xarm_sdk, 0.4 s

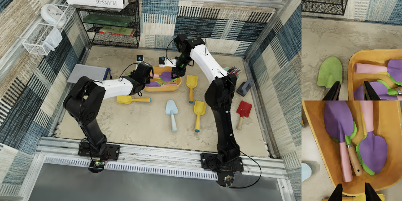R 432 -44 119, 6 27 -96, 100 -9 4, 34. L 422 139 123, 83 5 -55, 9 -100 3, 35. Camera -182 46 845, 51 3 -86, 9 -100 2
right.set_servo_cartesian([432.5, -43.7, 119.3, 177.9, -15.9, 85.3])
right.set_gripper_position(313)
left.set_servo_cartesian([421.6, 139.1, 123.2, 176.4, -56.7, 8.0])
left.set_gripper_position(328)

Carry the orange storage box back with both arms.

right.set_servo_cartesian([452.6, -57.5, 122.8, 177.6, -26.7, 52.9])
right.set_gripper_position(314)
left.set_servo_cartesian([429.3, 142.0, 132.3, 173.5, -58.8, 13.0])
left.set_gripper_position(336)
